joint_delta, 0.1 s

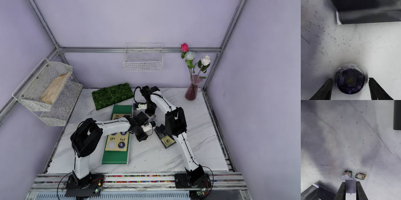R joints 28 142 133 -79 -1 -48, 426 -68 60, 0 4 -100, 97 -25 -1, 15. L joints -47 114 74 -33 6 19, 277 -17 21, 12 -28 -95, -92 -40 1, 57. Camera -126 -59 897, 63 -1 -77, -1 -100 0

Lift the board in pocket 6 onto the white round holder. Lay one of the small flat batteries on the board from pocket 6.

R500500500500500500495 L501446518451497492501
